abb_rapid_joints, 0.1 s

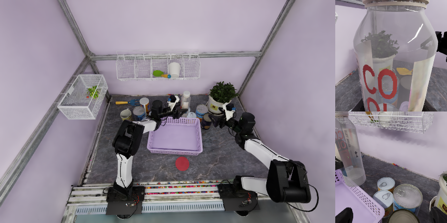R joints -3 73 34 29 -39 -5, 382 -219 225, 80 58 -14, 58 -81 -1, 89. L joints -25 117 70 48 46 -2, 442 -34 214, 32 -95 1, -95 -32 3, 55. Camera -120 78 876, 62 -1 -78, -2 -100 0
T_ROB_R: MoveAbsJ [-2.7,72.8,34.4,28.7,-38.9,-5.5], vmax, fine, tool0;
T_ROB_R: g_MoveTo 88.8;
T_ROB_L: MoveAbsJ [-24.9,116.7,69.9,47.7,45.8,-1.6], vmax, fine, tool0;
T_ROB_L: g_MoveTo 54.7;

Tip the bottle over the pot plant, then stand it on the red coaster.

T_ROB_R: MoveAbsJ [-1.1,74.3,38.1,28.3,-44.2,-4.0], vmax, fine, tool0;
T_ROB_L: MoveAbsJ [-28.5,119.9,74.0,47.9,42.7,-1.5], vmax, fine, tool0;
T_ROB_L: g_MoveTo 13.9;
